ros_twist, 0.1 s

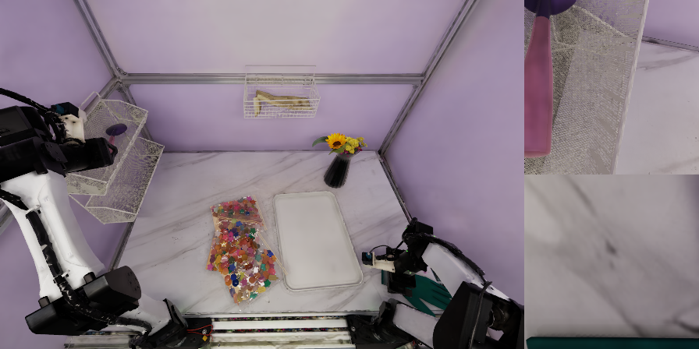R 142 -379 16, -2 -3 -100, 94 -33 -1, 91. L 358 461 391, 77 5 -63, 15 -98 11, 46. Camera -54 58 795, 64 -1 -77, -1 -100 1

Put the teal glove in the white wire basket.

right_twist: {linear: {x: 0.005, y: -0.002, z: -0.012}, angular: {x: 0.00, y: 0.00, z: 0.00}}
right_gripper: {position: 0.092}
left_twist: {linear: {x: -0.009, y: -0.010, z: 0.000}, angular: {x: 0.00, y: 0.00, z: 0.00}}
left_gripper: {position: 0.046}
